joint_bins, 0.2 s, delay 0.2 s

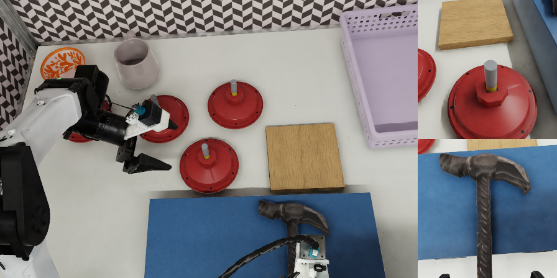R joints 92 81 67 -78 40 93, 103 -78 178, 63 -1 -77, 0 -100 1, 54. L joints 0 116 84 -61 56 95, 366 167 112, -4 -83 -55, -100 5 -1, 87. Camera -3 -6 847, 46 11 -88, 6 -99 -10

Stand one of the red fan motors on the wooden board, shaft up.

128 128 128 128 128 128 143 121 129 121 147 128 115 233
